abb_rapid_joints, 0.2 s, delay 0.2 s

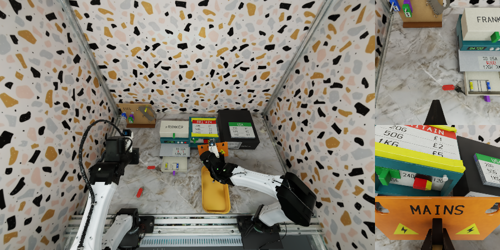R joints 49 87 47 -7 46 24, 327 -104 134, 85 -10 -51, 1 -98 21, 12. L joints -1 53 60 -52 0 0, 268 303 249, 70 0 -71, 0 -100 0, 0. Camera -100 59 905, 63 -2 -78, -1 -100 2
T_ROB_R: MoveAbsJ [49.4,87.4,47.5,-7.4,45.8,23.5], vmax, fine, tool0;
T_ROB_R: g_MoveTo 11.7;
T_ROB_L: MoveAbsJ [-0.7,53.3,59.6,-51.9,-0.1,0.0], vmax, fine, tool0;
T_ROB_L: g_MoveTo 0.0;

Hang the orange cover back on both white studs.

T_ROB_R: MoveAbsJ [52.1,100.3,41.7,32.2,51.2,20.0], vmax, fine, tool0;
T_ROB_R: g_MoveTo 0.0;
